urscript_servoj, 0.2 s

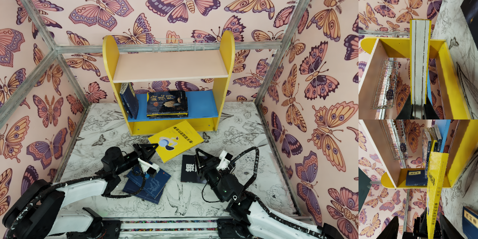R joints 51 38 9 31 22 90, 228 -123 224, 88 48 4, 2 3 -100, 54. L joints -31 76 22 50 25 90, 285 54 195, 56 -82 -6, -7 3 -100, 12. Camera -130 -55 882, 64 0 -77, -1 -100 -1
servoj([0.8847, 0.6605, 0.1618, 0.5388, 0.3871, 1.5649]) # right
rq_move(108) # right
servoj([-0.5332, 1.3257, 0.3765, 0.8737, 0.4379, 1.5765]) # left
rq_move(222) # left

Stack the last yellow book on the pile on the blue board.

servoj([0.9444, 0.8195, 0.1442, 0.7464, 0.4635, 1.5599]) # right
rq_move(110) # right
servoj([-0.4373, 1.4034, 0.3925, 0.9948, 0.5771, 1.6066]) # left
rq_move(255) # left
